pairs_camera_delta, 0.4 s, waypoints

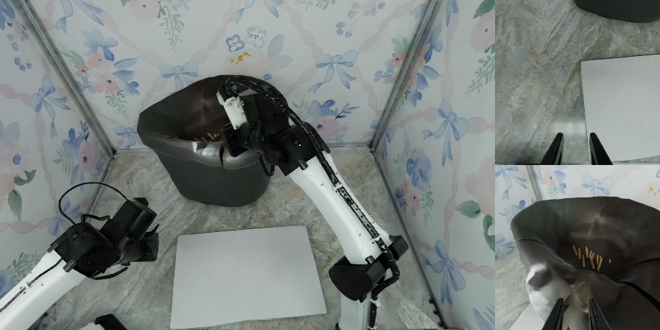R -45 -84 674, -51 -21 83, 80 -48 37, 24. L -259 210 724, 4 23 97, 100 -2 -3, 25. Camera 876, -4 -66 -75

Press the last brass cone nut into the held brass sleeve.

R: position x=+22 y=+19 z=-27 rotation rx=-1.1 ry=+0.6 rz=-0.5 grip=+1 | L: position x=+0 y=+0 z=+0 rotation rx=-0.1 ry=+0.5 rz=-0.2 grip=-1
